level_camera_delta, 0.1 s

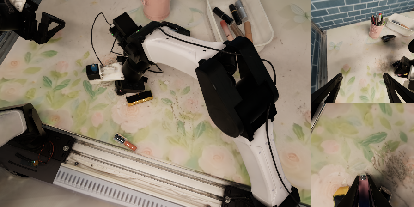R -104 680 348, -44 89 -9, -18 1 98, 19. L -273 507 464, 48 63 61, 80 -1 -61, 92. Camera 694, 0 91 40, 100 0 0

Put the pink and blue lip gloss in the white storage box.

R505450501500500498481 L500500500500500500499
